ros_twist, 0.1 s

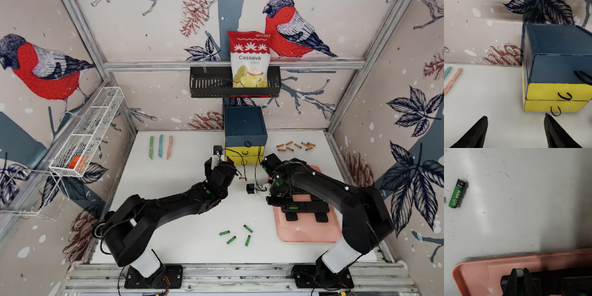R 253 -142 83, -1 11 -99, 99 -16 -3, 9. L 385 68 203, 96 1 -30, 2 -100 3, 61. Camera -116 53 880, 64 1 -77, 0 -100 -1

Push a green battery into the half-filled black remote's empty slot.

right_twist: {linear: {x: -0.003, y: -0.085, z: 0.001}, angular: {x: 0.12, y: 0.01, z: 0.14}}
right_gripper: {position: 0.000}
left_twist: {linear: {x: 0.021, y: -0.138, z: 0.015}, angular: {x: -0.01, y: 0.15, z: -0.06}}
left_gripper: {position: 0.060}
